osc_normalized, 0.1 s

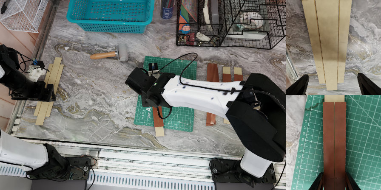R 261 -22 23, 34 0 -94, 9 -99 4, 33. L 248 411 41, -1 -3 -100, -8 -100 3, 86. Camera -1 -3 721, 36 4 -93, 2 -100 -4

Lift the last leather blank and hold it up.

[-0.003, 0.000, -0.003, 0.000, 0.000, 0.000, 1.00, 0.000, 0.000, 0.000, 0.000, 0.000, 0.000, -1.00]
